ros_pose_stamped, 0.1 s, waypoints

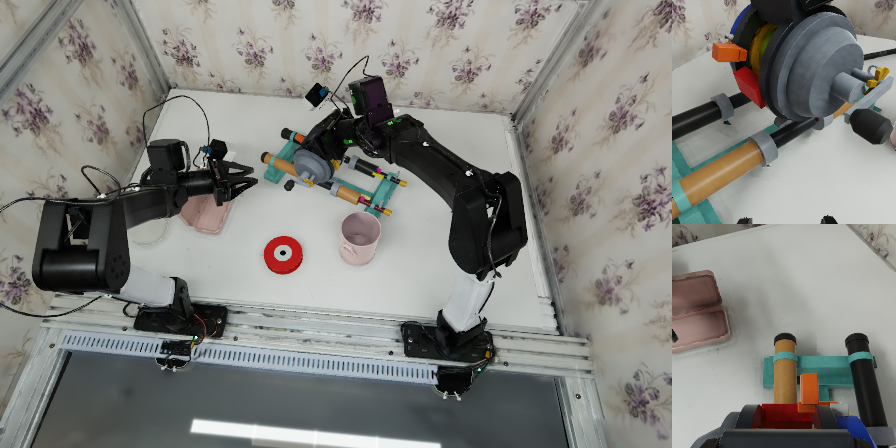R 389 41 223, 34 77 -53, 92 -40 1, 56. L 314 186 152, 44 -86 -25, -89 -46 1, 29. Camera -188 -47 839, 50 3 -87, 9 -100 2
right_pose: {position: {x: 0.3892, y: 0.0407, z: 0.2226}, orientation: {x: -0.731, y: -0.482, z: -0.406, w: 0.261}}
right_gripper: {position: 0.0559}
left_pose: {position: {x: 0.3141, y: 0.1862, z: 0.1522}, orientation: {x: 0.676, y: -0.407, z: 0.523, w: 0.323}}
left_gripper: {position: 0.0288}

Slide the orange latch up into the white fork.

right_pose: {position: {x: 0.3928, y: 0.0458, z: 0.2079}, orientation: {x: -0.736, y: -0.486, z: -0.395, w: 0.257}}
right_gripper: {position: 0.0435}
left_pose: {position: {x: 0.3141, y: 0.1860, z: 0.1525}, orientation: {x: 0.677, y: -0.406, z: 0.520, w: 0.326}}
left_gripper: {position: 0.0276}
